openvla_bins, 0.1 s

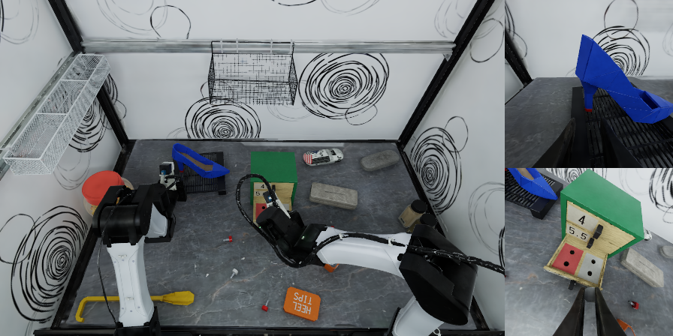R 85 146 857, -5 -22 98, 90 -42 -5, 15. L -267 30 1007, 4 -65 76, 100 4 -2, 35. Camera 861, 1 -64 -76

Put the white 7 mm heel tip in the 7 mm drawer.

129 126 132 135 124 145 0 128 128 128 128 128 128 98
